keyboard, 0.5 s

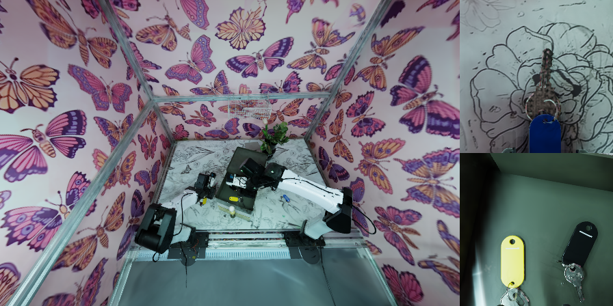R 36 666 292, -48 88 6, 17 3 98, 36. L -143 852 383, 21 87 45, 91 0 -42, 35. Camera 877, -2 77 63, 100 3 0

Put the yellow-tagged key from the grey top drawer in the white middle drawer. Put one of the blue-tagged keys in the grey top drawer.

R> d14 f10 s14 q5 j2
